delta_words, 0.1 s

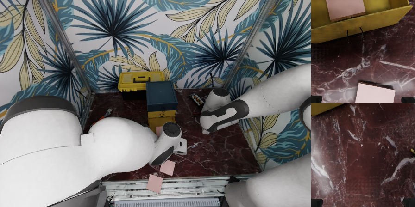R 311 750 450, 1 100 0, 28 0 96, 78. L 66 758 276, -1 100 6, 99 2 -16, 78. Camera 872, 1 78 63, 100 -1 0

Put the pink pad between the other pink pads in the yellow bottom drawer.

R right 0 open 1 L left 39 down 18 near 94 tipnear 3 cw 5 tipright 1 open 1
